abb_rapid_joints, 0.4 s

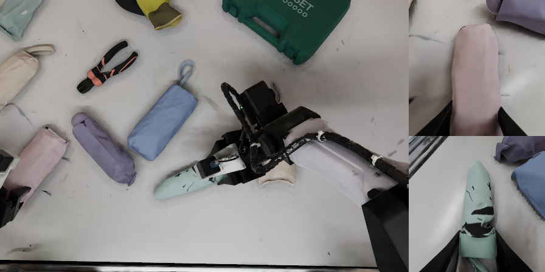R joints 30 115 62 -31 -41 -79, 243 -30 14, -27 61 -75, 92 40 0, 52. L joints 45 81 27 -29 33 75, 208 381 19, 48 -31 -82, -53 -85 1, 50. Camera 160 -4 737, 21 0 -98, 1 -100 0
T_ROB_R: MoveAbsJ [30.5,114.5,62.1,-30.8,-41.1,-79.3], vmax, fine, tool0;
T_ROB_R: g_MoveTo 51.6;
T_ROB_L: MoveAbsJ [44.9,81.4,27.3,-29.3,32.6,75.2], vmax, fine, tool0;
T_ROB_L: g_MoveTo 50.4;

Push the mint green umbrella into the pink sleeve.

T_ROB_R: MoveAbsJ [30.5,110.8,64.2,-36.0,-41.2,-78.5], vmax, fine, tool0;
T_ROB_R: g_MoveTo 10.4;
T_ROB_L: MoveAbsJ [44.7,76.4,31.1,-38.3,32.6,74.9], vmax, fine, tool0;
T_ROB_L: g_MoveTo 10.5;
